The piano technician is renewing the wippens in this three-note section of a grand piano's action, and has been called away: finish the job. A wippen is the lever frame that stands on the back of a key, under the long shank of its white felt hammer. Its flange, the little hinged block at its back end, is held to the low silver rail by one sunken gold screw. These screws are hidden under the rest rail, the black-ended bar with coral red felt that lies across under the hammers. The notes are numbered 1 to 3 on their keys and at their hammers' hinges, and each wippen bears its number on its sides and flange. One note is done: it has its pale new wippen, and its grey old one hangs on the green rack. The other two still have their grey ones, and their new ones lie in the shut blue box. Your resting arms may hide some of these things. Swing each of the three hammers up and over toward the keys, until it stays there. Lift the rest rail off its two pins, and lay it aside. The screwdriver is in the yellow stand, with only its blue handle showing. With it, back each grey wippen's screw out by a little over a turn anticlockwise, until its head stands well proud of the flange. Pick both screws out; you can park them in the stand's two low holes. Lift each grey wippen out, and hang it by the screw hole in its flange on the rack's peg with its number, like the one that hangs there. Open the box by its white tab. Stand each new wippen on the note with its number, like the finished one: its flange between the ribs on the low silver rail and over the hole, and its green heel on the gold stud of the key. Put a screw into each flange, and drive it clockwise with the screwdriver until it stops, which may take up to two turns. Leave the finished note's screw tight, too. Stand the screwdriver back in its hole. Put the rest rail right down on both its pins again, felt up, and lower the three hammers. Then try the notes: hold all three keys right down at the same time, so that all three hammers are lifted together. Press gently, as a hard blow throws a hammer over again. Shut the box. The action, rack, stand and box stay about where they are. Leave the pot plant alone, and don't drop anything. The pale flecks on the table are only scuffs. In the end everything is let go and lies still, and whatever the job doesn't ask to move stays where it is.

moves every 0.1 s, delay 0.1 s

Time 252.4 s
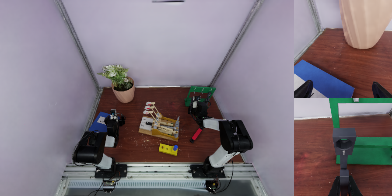C550 R592699396504550587600502494010 L437698373482528594598508516087

R503483507508501498492
R502485506507501499492
R501490503504501499492
R501494501
R500497500
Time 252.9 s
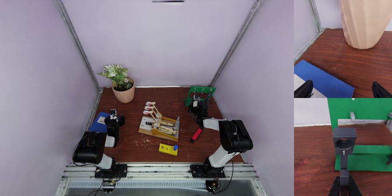C550 R593696398506544590600500493010 L437698373482528594598508516087

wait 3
R507499507500502501492
R514499515500504500492
R514499519500504500492
R511501519499503500492
R509507511498503501492
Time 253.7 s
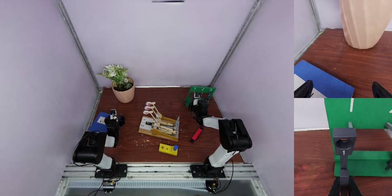C550 R594693401507541591600500492010 L437698373482528594598508516087

R507509506497502501492
R506509503497502501492
R506509503497502500492
R506508503497502500492
R506508503497502500492
